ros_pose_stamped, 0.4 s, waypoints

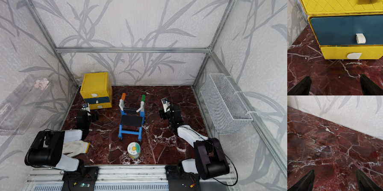R 389 -225 145, 87 19 -45, 30 -93 20, 73. L 385 326 93, 88 17 -44, 17 -98 -4, 81. Camera -119 -61 903, 63 -1 -77, -1 -100 1
right_pose: {position: {x: 0.3894, y: -0.2249, z: 0.1450}, orientation: {x: 0.832, y: 0.184, z: 0.523, w: 0.003}}
right_gripper: {position: 0.0728}
left_pose: {position: {x: 0.3855, y: 0.3259, z: 0.0932}, orientation: {x: -0.847, y: -0.062, z: -0.524, w: 0.061}}
left_gripper: {position: 0.0812}

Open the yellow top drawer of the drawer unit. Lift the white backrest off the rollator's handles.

right_pose: {position: {x: 0.3603, y: -0.1766, z: 0.1836}, orientation: {x: 0.823, y: 0.327, z: 0.459, w: -0.072}}
right_gripper: {position: 0.0640}
left_pose: {position: {x: 0.4019, y: 0.3157, z: 0.1284}, orientation: {x: -0.831, y: -0.060, z: -0.550, w: 0.058}}
left_gripper: {position: 0.0746}
